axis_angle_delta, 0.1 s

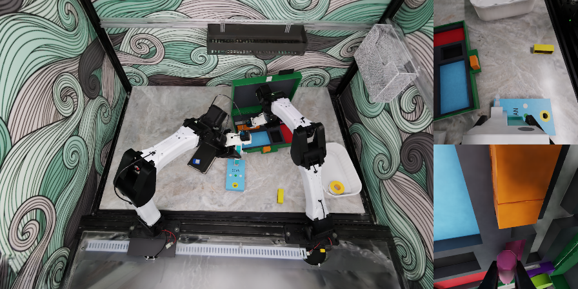R 499 -187 47, 26 -25 -93, 96 20 22, 17. L 272 -16 169, -1 -71 -70, -100 6 -4, 39. Camera -159 45 956, 50 3 -86, 3 -100 -1

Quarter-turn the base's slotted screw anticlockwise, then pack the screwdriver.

right position: 1.0 0.9 1.1; rotation: 0.60 -0.76 -0.26 3.9; gripper: 0.1
left position: 0.0 0.0 0.0; gripper: 2.6
